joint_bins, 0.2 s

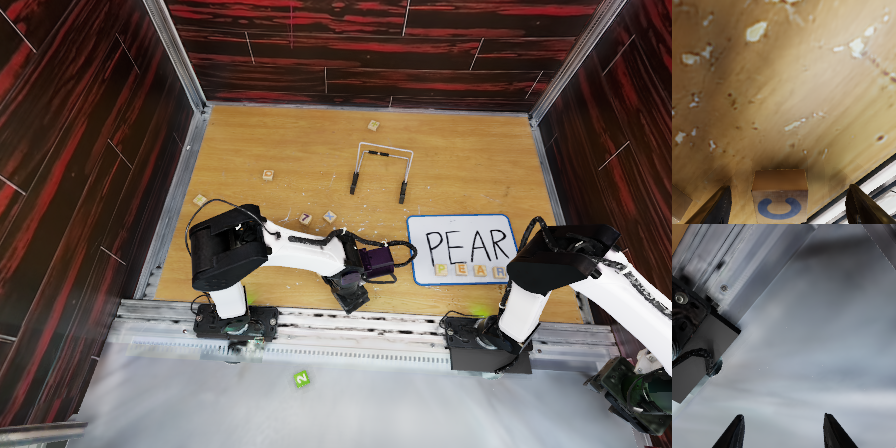R joints -135 72 65 -82 0 -86, -130 -440 174, 0 0 -100, -75 -67 0, 49. L joints -74 98 52 -43 0 -21, 80 43 19, 0 -1 -100, -79 -61 0, 67. Camera -173 49 889, 46 3 -89, 5 -100 0

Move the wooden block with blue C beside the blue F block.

128 128 128 128 128 128 136 128 127 127 128 128 128 185
